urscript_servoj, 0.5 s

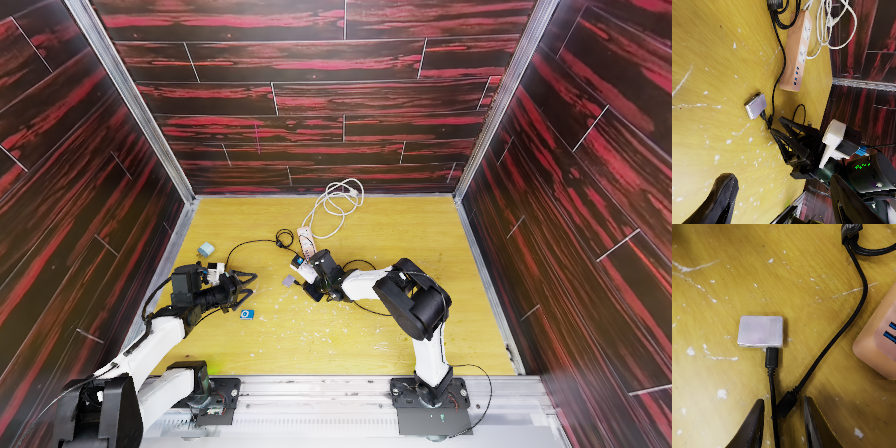R joints 44 111 56 7 -8 -10, 316 39 31, 38 56 -74, 84 -54 2, 30. L joints 3 58 20 -2 44 -59, 264 198 121, 57 -67 -48, 31 -36 88, 67. Camera -128 -64 891, 63 1 -78, 0 -100 -1
servoj([0.7653, 1.9403, 0.9832, 0.1238, -0.1365, -0.1739]) # right
rq_move(174) # right
servoj([0.0462, 1.0098, 0.3563, -0.0412, 0.7697, -1.0349]) # left
rq_move(73) # left

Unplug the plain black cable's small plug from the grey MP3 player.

servoj([0.7868, 1.9331, 0.9410, 0.2885, -0.1528, -0.1199]) # right
rq_move(173) # right
servoj([0.0498, 1.0060, 0.3544, -0.0192, 0.8040, -1.0314]) # left
rq_move(72) # left
